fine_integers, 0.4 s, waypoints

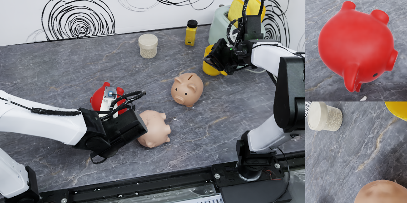R 345 -271 163, 67 39 -63, -30 -63 -71, 8. L 197 72 113, 85 -2 -53, -12 -98 -16, 43. Camera -322 25 780, 64 -11 -76, -17 -99 0
34488,-27146,16297,-22501,7427,-7442,812,19684,7187,11304,-26594,2900,-14816,4267

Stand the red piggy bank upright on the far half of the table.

34677,-27083,16809,-22376,7356,-7428,742,19817,7487,11658,-26194,2981,-14824,4210
